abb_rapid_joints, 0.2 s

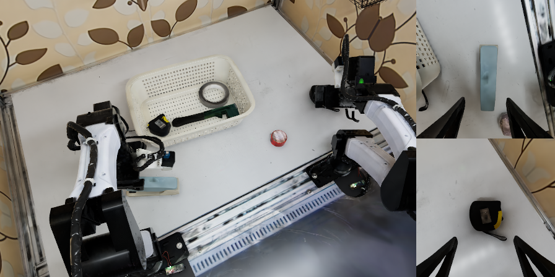R joints -27 37 21 -35 -1 -1, 187 -397 68, 55 -26 -79, -42 -91 1, 92. L joints -11 76 55 -72 9 104, 192 239 98, -6 -16 -99, -91 41 -1, 65. Camera -167 217 811, 45 -23 -86, -45 -89 0
T_ROB_R: MoveAbsJ [-27.5,36.6,20.6,-35.4,-0.8,-1.3], vmax, fine, tool0;
T_ROB_R: g_MoveTo 91.8;
T_ROB_L: MoveAbsJ [-11.1,75.7,54.9,-72.4,8.9,103.8], vmax, fine, tool0;
T_ROB_L: g_MoveTo 65.5;

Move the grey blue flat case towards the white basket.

T_ROB_R: MoveAbsJ [-27.7,38.9,19.0,-28.6,-1.6,-1.5], vmax, fine, tool0;
T_ROB_R: g_MoveTo 92.2;
T_ROB_L: MoveAbsJ [-11.1,75.6,54.8,-72.8,8.7,103.6], vmax, fine, tool0;
T_ROB_L: g_MoveTo 65.2;
